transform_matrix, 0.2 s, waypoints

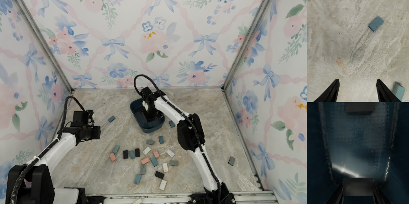R 437 -24 65, 14 9 -99, 45 -89 -2, 44. L 332 294 104, 50 0 -86, -1 -100 0, 56. Camera -113 -22 907, 63 -2 -78, -2 -100 0
right matrix: 0.881 0.453 0.137 0.437 0.445 -0.891 0.088 -0.024 0.162 -0.016 -0.987 0.065; gripper: 0.044
left matrix: 0.864 -0.010 0.503 0.332 -0.010 -1.000 -0.001 0.294 0.503 -0.004 -0.864 0.104; gripper: 0.056

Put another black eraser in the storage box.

right matrix: 0.886 0.438 0.151 0.441 0.430 -0.899 0.084 -0.021 0.172 -0.010 -0.985 0.044; gripper: 0.033
left matrix: 0.865 -0.008 0.502 0.332 -0.010 -1.000 0.000 0.294 0.502 -0.004 -0.865 0.104; gripper: 0.057
